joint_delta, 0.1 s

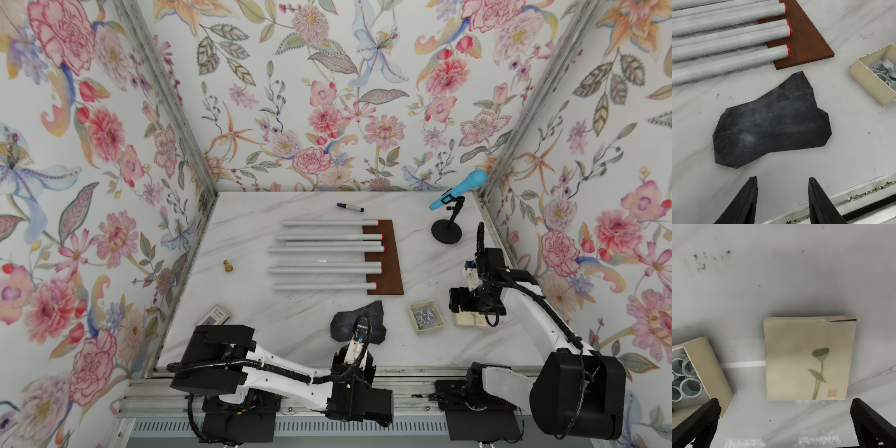R joints -5 68 44 -55 1 0, 213 -329 76, 18 -4 -98, -8 -100 2, 94. L joints -98 91 49 -35 -52 -74, 94 3 88, 77 -24 -59, -30 -95 -1, 37. Camera -133 63 887, 63 0 -77, -1 -100 0

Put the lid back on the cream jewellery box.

R473511483537481461501 L500500500500500500499
